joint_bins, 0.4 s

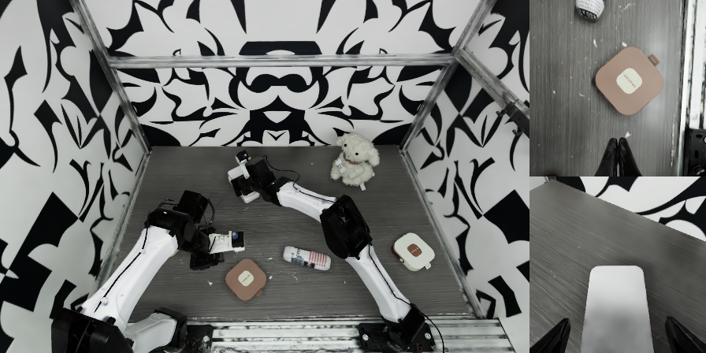R joints 41 147 121 -11 6 5, 526 134 71, 67 45 -58, 56 -83 0, 87. L joints -16 67 55 -67 22 68, 179 184 142, 2 -42 -91, -100 -6 1, 0. Camera -122 67 885, 63 -1 -78, -1 -100 1

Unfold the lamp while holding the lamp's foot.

128 131 124 135 128 128 251 128 128 128 128 128 128 0
